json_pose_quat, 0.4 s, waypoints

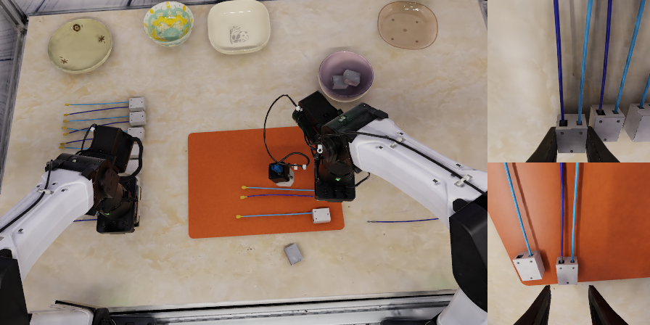R 275 -120 49, 0 -2 -100, 100 -3 0, 41. L 224 269 24, 3 -1 -100, 100 4 3, 24. Camera 6 12 853, 37 4 -93, 1 -100 -4
{"right": {"position": [0.275, -0.120, 0.049], "rotation": [0.006, 0.717, 0.697, -0.007], "gripper": 0.041}, "left": {"position": [0.224, 0.269, 0.024], "rotation": [0.013, 0.694, 0.720, 0.007], "gripper": 0.024}}

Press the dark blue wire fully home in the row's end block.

{"left": {"position": [0.220, 0.272, 0.020], "rotation": [-0.001, 0.697, 0.717, -0.003], "gripper": 0.000}}
